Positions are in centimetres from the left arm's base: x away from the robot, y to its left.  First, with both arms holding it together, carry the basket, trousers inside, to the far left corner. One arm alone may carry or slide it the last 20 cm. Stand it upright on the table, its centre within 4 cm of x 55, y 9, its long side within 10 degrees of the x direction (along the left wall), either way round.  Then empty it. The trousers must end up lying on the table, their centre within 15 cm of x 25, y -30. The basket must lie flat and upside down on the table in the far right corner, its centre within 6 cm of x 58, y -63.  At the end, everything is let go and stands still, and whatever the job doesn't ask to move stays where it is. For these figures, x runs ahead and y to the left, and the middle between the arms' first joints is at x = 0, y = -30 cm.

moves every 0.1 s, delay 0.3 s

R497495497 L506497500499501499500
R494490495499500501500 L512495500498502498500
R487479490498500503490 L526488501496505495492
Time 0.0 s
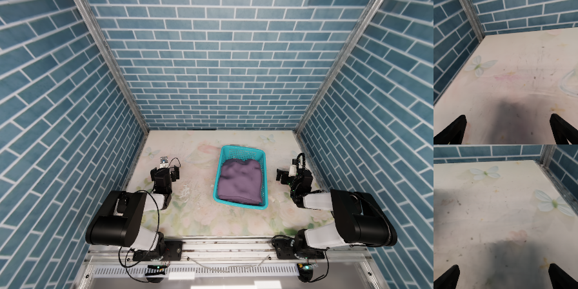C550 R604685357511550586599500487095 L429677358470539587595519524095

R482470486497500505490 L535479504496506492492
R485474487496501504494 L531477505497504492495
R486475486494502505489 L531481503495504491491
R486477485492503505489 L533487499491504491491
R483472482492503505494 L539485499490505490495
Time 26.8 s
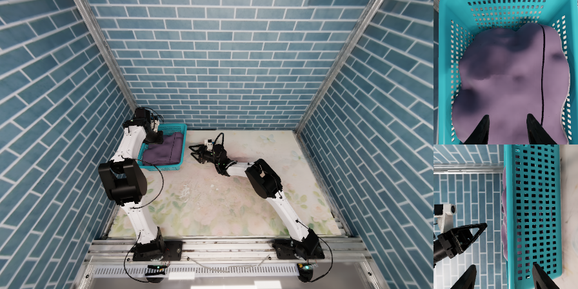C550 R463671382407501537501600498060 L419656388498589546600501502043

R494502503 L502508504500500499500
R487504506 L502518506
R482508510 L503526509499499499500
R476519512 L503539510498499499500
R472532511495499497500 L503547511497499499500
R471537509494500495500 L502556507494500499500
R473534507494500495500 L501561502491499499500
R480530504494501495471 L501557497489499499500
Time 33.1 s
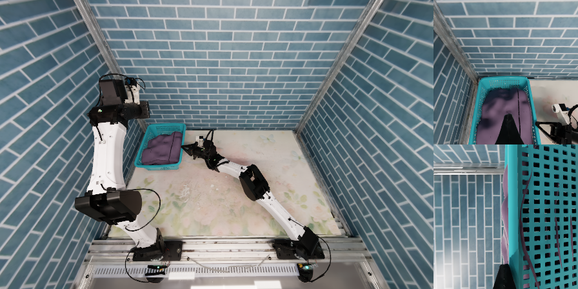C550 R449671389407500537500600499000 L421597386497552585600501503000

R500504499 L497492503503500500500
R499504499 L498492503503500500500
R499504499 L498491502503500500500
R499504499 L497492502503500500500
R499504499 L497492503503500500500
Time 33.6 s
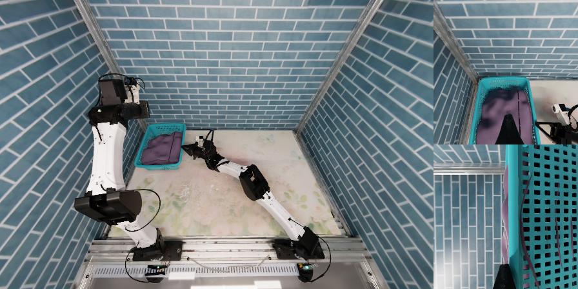C550 R449671389407500537499600499000 L421597386497552585600501503000

R499504499 L498492503503500500500
R499504499 L498492503503500500500
R499504499 L497492503503500500500
R499504499 L497492503503500500500
R500504499 L497492503503500500500
R499504499 L498492503503500500500
R500504499 L498492503503500500500
R500504499 L498492503503500500500
R500504499 L498492503503500500500
R500504499 L498492503503500500500
R499504499 L498492503503500500500
R500504499 L498493502
R500504499 L498495503
R500504500 L498497503
R500504500 L498498503
R499503499 L499498503
R502504498 L499502503501500499500
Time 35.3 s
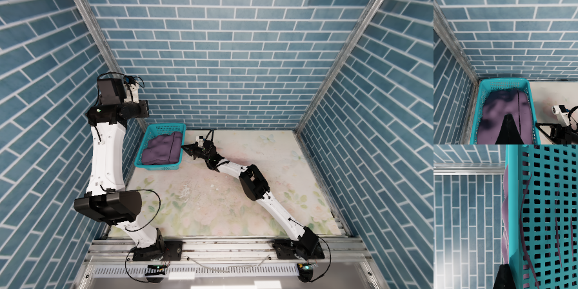C550 R449671389407500537499600499000 L421596386497551586600501503000

R506503497 L499505504499500499500
R511503494 L498516505497500499514
R516502493 L497526505494500499508
R518502493498500499540 L497539506490500499508
R518501494498500499540 L496547507487500499500
R513486496502500502534 L495553508486500499508
R507452502509501509509 L495561508483500499506
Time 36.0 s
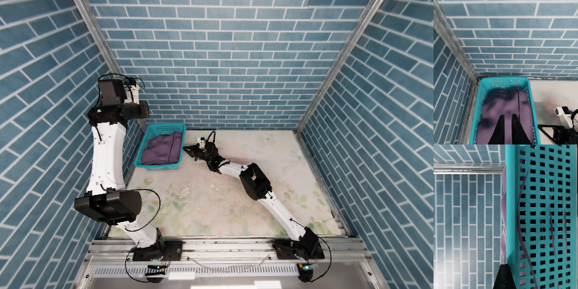C550 R453676386407503537502600496014 L421599386497554584600501503008

R500433507512502512505 L494567508481500500509
R496435508512502512500 L494567508481500500506
R488435511512502512500 L493567506481499500509
R482436514512502512500 L494566504481499501506
R479436517512502512500 L494566503481499501509
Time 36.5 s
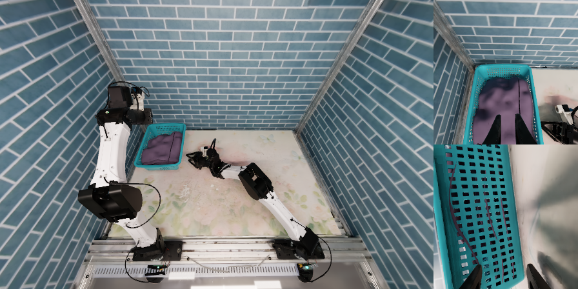C550 R456690382408515536511599487048 L420614388498565576600499503020

R481446518511503511500 L494566502481500501506
R490460517508503509500 L495567502481500501509
R495463516508504508500 L496567501480500500506
R498459514508503509460 L496568500480500500509
R499452513509503510460 L497567498480501500506
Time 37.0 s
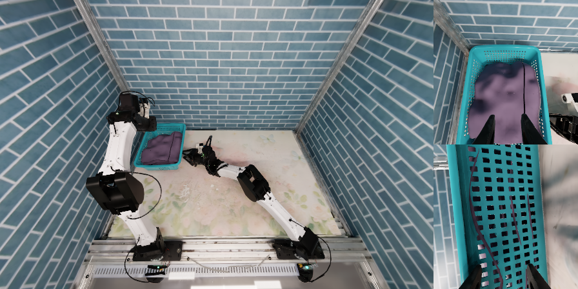C550 R448684383407511535508599491048 L418631391498576565600499504033

R499448512510503511471 L497565498483501501506
R500448512510503511493 L498563497485501501500
R500447512510503511500 L499564497488501501500
R500447512510503511500 L499565500491501501500
R500446512510503511500 L499565501492501501500
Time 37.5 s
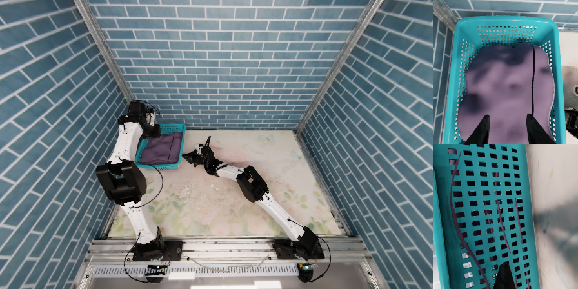C550 R448687384407513535510599489000 L417650392498586551600499505044

R500446512511503511500 L500563501492501501500
R500445512511503511500 L501561497491501501500
R500445512511503512500 L503560492488501500500
R500445512511503512500 L503557487487501500500
R500445513511503512500 L504561482484501499500
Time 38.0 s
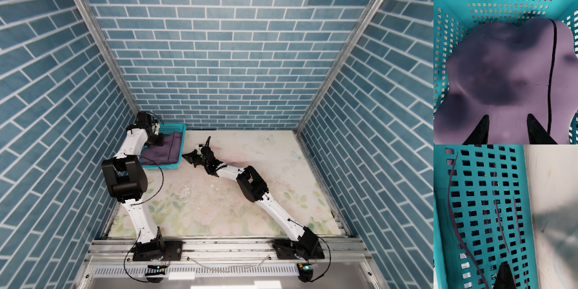C550 R448687384407514535510599488000 L417668391499589545600498505044

R500445513511503512500 L504563479482501499500
R500445512511503512500 L505565476480501498500
R500445512511503512500 L505565474480501498500
R500445512511503511500 L505564474480501498500
R500445512511503512500 L506564473479501498500
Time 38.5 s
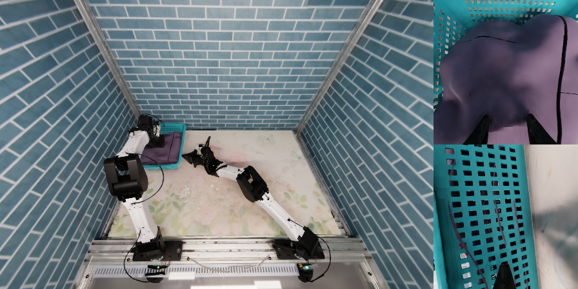C550 R448687383407514535510599488000 L416669393498588547600499506044

R500445512511503512500 L506564473479501498500
R500445512511503512500 L506564472479501498500
R500445512511503512500 L506564472479501498460
R500445512511503512500 L506564472479501498460
R500447511510502511500 L507564471479502497476
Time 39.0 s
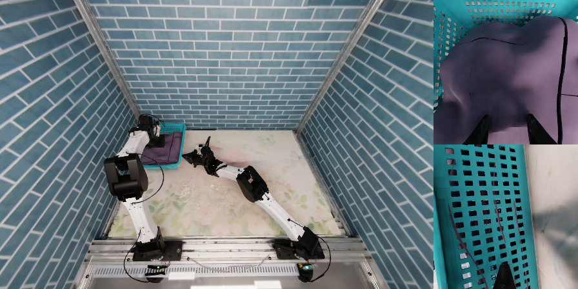C550 R448687383407514535511599488000 L416669394498588547600499506044

R501455509509502510500 L508562468478502497500
R502466507507501507500 L508561468478502497500
R503471505506501506500 L509561468478502497500
R502471505505501506500 L508561468478502497500
R502471505505501506500 L508561468478502497500
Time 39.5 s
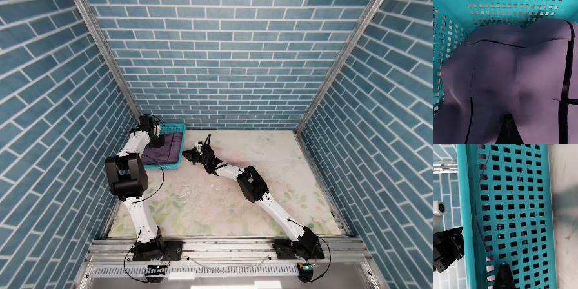C550 R447681385407508537506600493000 L416670395497588548600500506000

R502471505505501506500 L508561468478502497500
R502471505505501506500 L509561468478502497500
R502471505505501506500 L509561468478502497500
R502472504505500506500 L508559469479502497500
R501473502505500505500 L507557470479502497500
R500476501504499505500 L507548474482501497500
R499479500504499504500 L507540477485502498500
R499480500503499503500 L507539478485502498500
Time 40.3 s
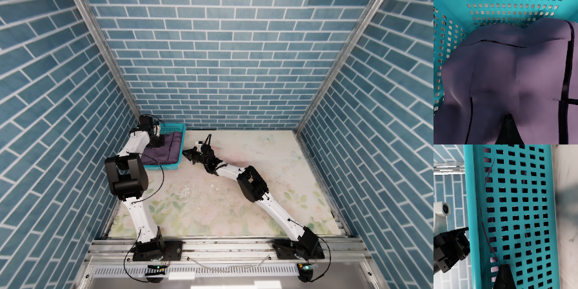C550 R447679386408506538504600494000 L416670395497588548600500506000

R499482499503499503500 L506533480487502498500
R500484499503499502500 L506528482489502499500
R500485499503499502500 L506525484490502499500
R500485499502499502500 L506522485491502499500
R500485499502499502500 L505519486492501499500
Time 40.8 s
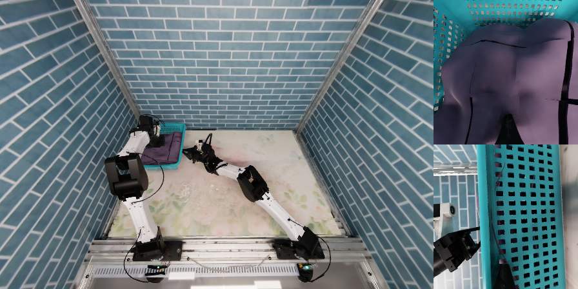C550 R448678387408504539502600495000 L416670395497588548600501506000

R500485499502499502500 L505519487492502499500
R500485499502499502500 L505516488493502499500
R500485499502499502500 L505513489494502499500
R500486499502499502500 L505511491495502500500
R499486499 L505510491495502500500
R499487499 L505511491495502500500
R499488499 L505511491495502500500
R500489499 L505511491495502500500
R500489499 L504511490495502500500
R500489499 L504511490494502500500
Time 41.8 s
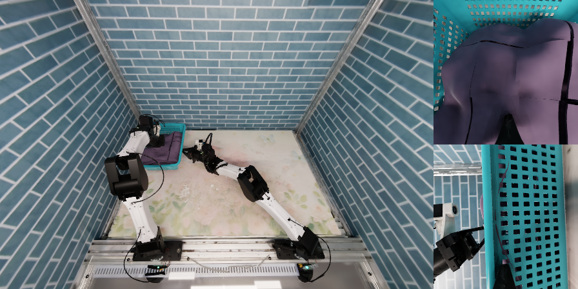C550 R448677387408503539502600496000 L416670395497587548600501506000

R500489499 L504511490494502500500
R500489500 L505511491495502500500
R500489500 L505511491495502500500
R500489499 L505511491495502499500
R499489499 L504511490495501499500
R499489499 L505511490495502500500
R500489499 L505511491495502500500
R500489499 L505511491495502499500
R500489499 L505511491495502499500
R500489500 L505511491495502500500
R500489500 L505511491494502500500
R500489499 L505511491495502500500
R499489499 L505511490495502500500
R499489499 L505511490495502499500
R500489499 L505511490494502499500
R500489500 L505511491494502500500
R500489500 L505511491495502500500
R500489499 L505511491495502500500
R499489499 L505511490495502499500
R499489499 L505511490494502499500
R501491499 L505507491494501500500
R502494499 L506503492495502500500
R506496497 L506497493495501499500
R510498495 L505493494495501500500
R513499493 L505491495495501500540
R516501493 L505494495495501500540
R515500495501499501540 L505503493494501499540
R514499496501500500540 L505510492493501499540
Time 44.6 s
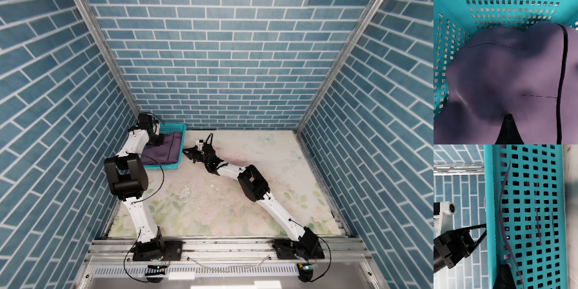C550 R449676385408503538501600496000 L415665395497587549600501506014

R509500498501500500530 L506514492494501499540
R505506499499500499505 L506514493494501500529
R500513501498500497500 L506514494495501500513
R497519502496500496500 L506515494495501500506
R492520505496500496500 L506519494494500500500
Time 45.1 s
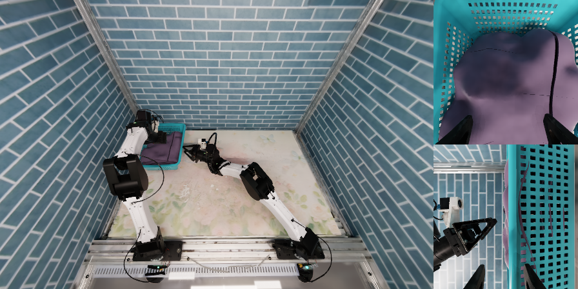C550 R453669384407497538497600501043 L416663395497587548600501506088

R487521507496500495500 L505523493494500500500
R486530507495500494500 L505533491493500499500
R486551507492500492500 L505541489491500499500
R489573504488500489500 L505536490492500499500
R491582502487501487500 L504526494494500500500
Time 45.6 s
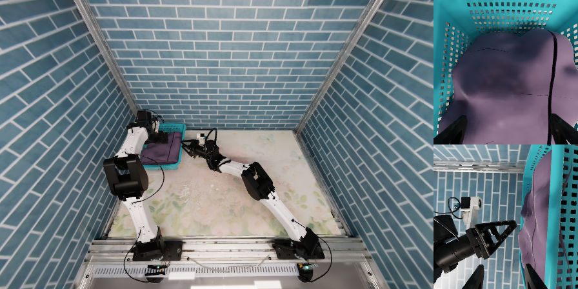C550 R450655386408488537490599508043 L416664395497588548600500506093

R494578500487501487500 L504523495494500500500
R494567500489501489500 L505532491491501499500
R495562500490501490500 L506540488489501499500
R495561501491501491500 L506546485487501499500
R495560501491501491500 L506544485488501499500
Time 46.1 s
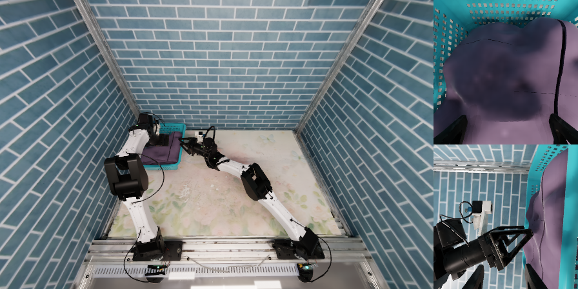C550 R449658387408490537492600506043 L416668394497589546600500506093

R495560501491501491500 L506544484487501499500
R495561500491501491500 L507545483486501498500
R495562500491501491500 L507547482485501498500
R496563500491501491500 L507549480485501498500
R496563500491501491500 L507551479484501498500
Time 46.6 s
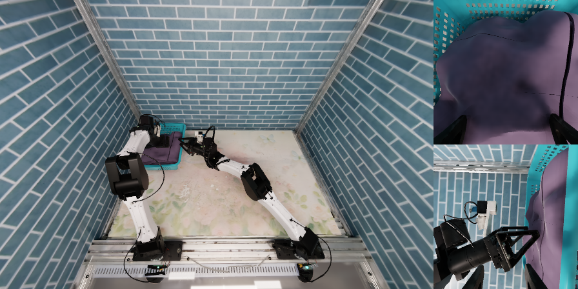C550 R448658387408491537492600506043 L416671393498589545600500506093

R496562500491501491500 L507551478484501498500
R496562500491501491500 L508553477482501498500
R496562500491501491500 L508556475482501498500
R496562500491501491500 L508556475481501498500
R496562500491501491500 L508555475481501498500
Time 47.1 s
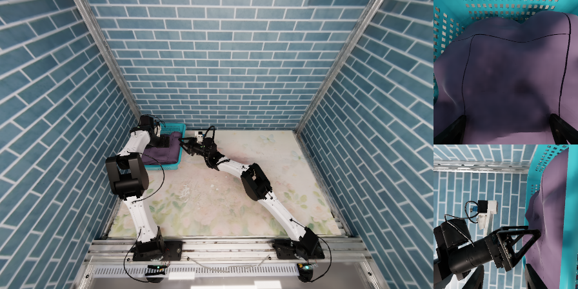C550 R448658387408491537492600506043 L416671394498589545600500506093

R496558500491501491500 L508555475481501498500
R498546500493501493500 L507555474481501498500
R499530500495500495500 L507555474481501498500
R499531500495500494500 L507554474481501498500
R499531500495500494500 L507554474481501498500
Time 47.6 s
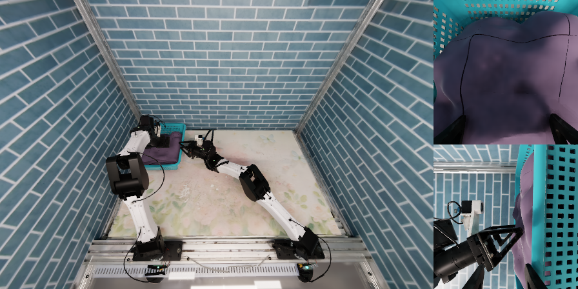C550 R448665387408495538495600502043 L417672394498589545600499506093

R499531500495500494500 L507554474481501498500
R499531500495500494500 L507554474481501498500
R499531500495500495500 L507554474481501498500
R499531500495500495500 L507554474481501498500
R502531498495500495500 L507554474481501498500
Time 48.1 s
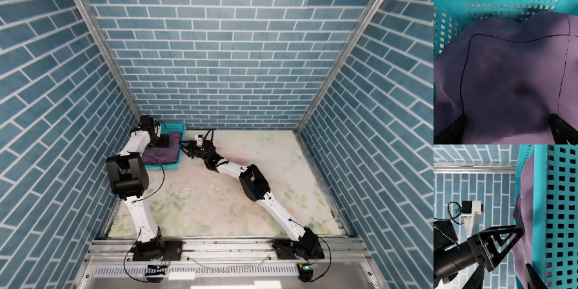C550 R448665388408495538495600502043 L417672394498589545600499506093

R505530498495500494500 L507554475481501498500
R509529496495500494500 L507553475482501497500
R513528495495500494500 L507553475482500496500
R514527495494500493534 L507552476482500494500
R513525496494499493534 L507551477483500493500
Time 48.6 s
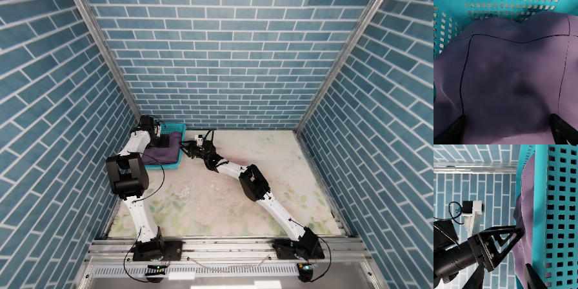C550 R448666387408493538494600503043 L417672394498589545600499506093

R509531497492499491526 L508550477483501492500
R506540498491499490508 L508549478483501492500
R503544499491499490505 L509549478483501493500
R501549500490498489500 L509548478483501494500
R497552501490498489500 L508548478483501495500
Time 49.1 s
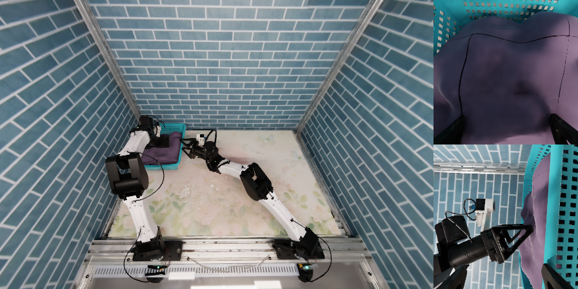C550 R451661386408489538491599506081 L417672394501589546600496506093

R495553503490499489500 L508548478483501495500
R494555504490499490500 L508548477483501495500
R494556504490499490500 L508547477483501495500
R493556503490499489500 L508547477483501496500
R494557502490499489500 L508547477483501496500
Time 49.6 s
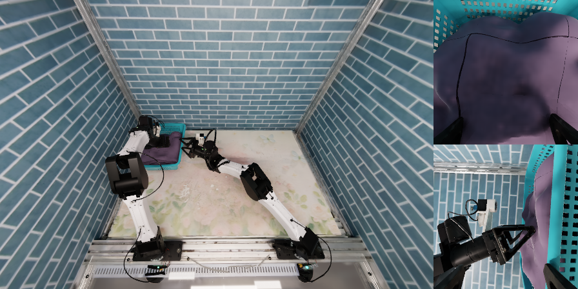C550 R450661387408489538491599507084 L417672394502589546600494506093

R495556501489499488500 L508547477483501496500
R496555500489499488500 L508547477483501496500
R496555499489499488500 L508547477483501496500
R497555498490499489500 L508547477483501496500
R498555498490499489500 L508547477483501496500
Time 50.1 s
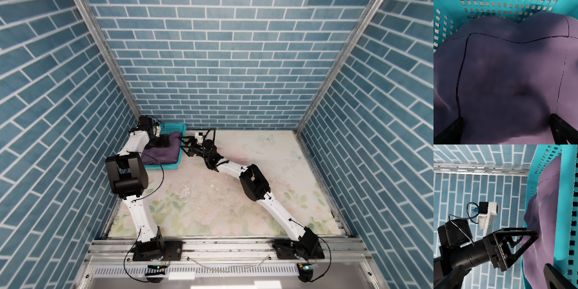C550 R448660388408488538490599507084 L417672394503589546600494506093

R498555498490499490500 L508547477483501496500
R498555498490499490500 L508547477483501496500
R498555498490499490500 L508547477483501496500
R498555498490499490500 L508547477483501496500
R498555498490499490500 L508547477483501496500
R498554498490499490500 L508547477483501496500
R498554498490499490500 L508547477483501496500
R498554498490499490500 L508547477483501496500
R498554498490499490500 L509549478483501496500
R498554498490499490500 L509549478483501496500
R498554498490499490500 L508549478483501496500
R498554498490499490500 L508549478483501496500
R498554498490499490500 L509556480483501496500
R498554498490499490500 L509557481483501496500
R498554498490499490500 L509558481483501496500
R498554498490499490500 L508559481483501496500
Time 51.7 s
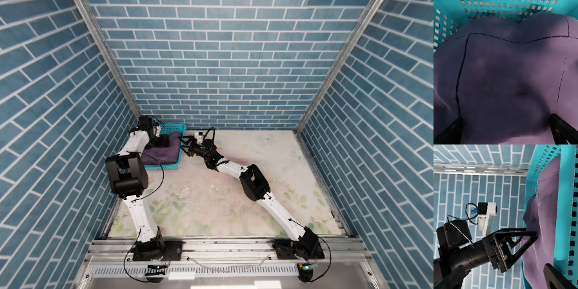C550 R448660389408489538491599507084 L417672395503589546600494506093

R498554498490499490500 L507560480483501496500
R498553498490499490500 L507560480483501497500
R498554498490499490500 L507561480483501497500
R498554498490499490500 L507562479482501497500
R498554498490499490500 L506563479482501497460
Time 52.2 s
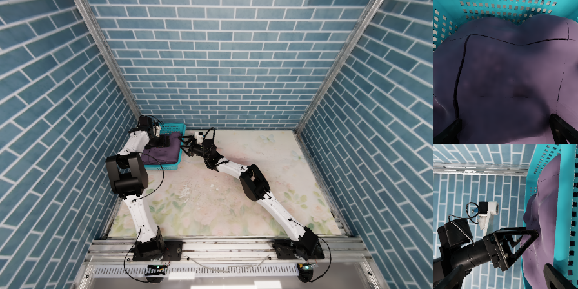C550 R448660389408489538491599507084 L417673395504589546599492507093

R498554498490499490500 L506564479482501498460
R498554498490499490500 L507566476481501497460
R498554498490499490500 L511566473479502497460
R498554498490499490500 L511566472479502497460
R498554498490499490500 L512565472479502497460
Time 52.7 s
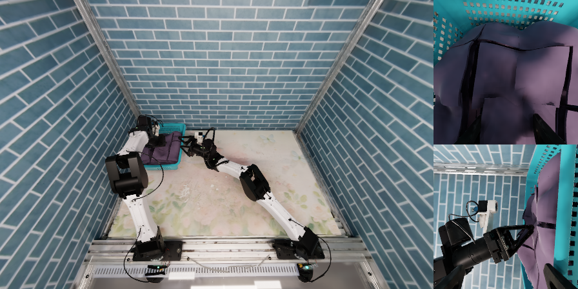C550 R448660389408489538491599507084 L415672397503587549599493508052

R498554498490499489500 L512566471478502497472
R498554498490499489500 L511567470478502497474
R498554498490499490500 L511566470478502497474
R498554498490499490500 L511566470478501497474
R498554498490499489500 L511569471478501497490
